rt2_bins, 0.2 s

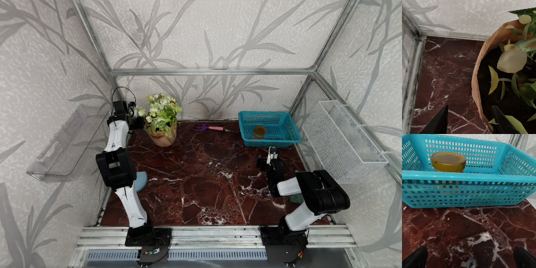R 375 -323 74, 91 -24 -34, -20 -97 13, 94. L 539 417 191, 67 -7 -74, 2 -99 11, 47. Camera -126 64 882, 64 0 -76, -1 -100 -1

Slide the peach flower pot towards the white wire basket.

0 128 128 128 128 128 128 0 137 127 121 128 127 129 129
